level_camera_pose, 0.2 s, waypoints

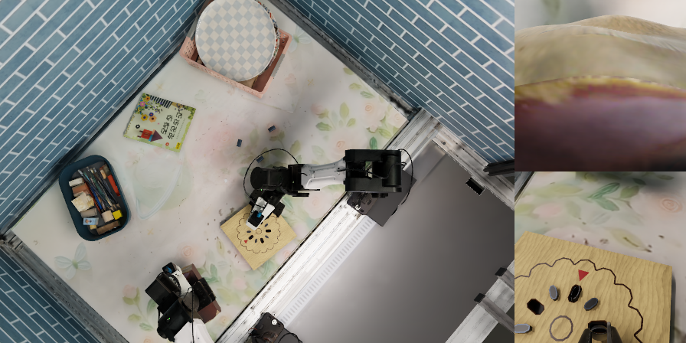R -15 1229 -33, -49 53 -69, -82 -2 57, 11. L -184 1185 -246, 0 100 -1, 83 0 55, 74. Camera 1283, 0 100 9, 100 0 0
R496807242451553431418498557011 L454796189500600499583500555074

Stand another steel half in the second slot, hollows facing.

R496809241451553431418500557009 L454796189500600499583500555034
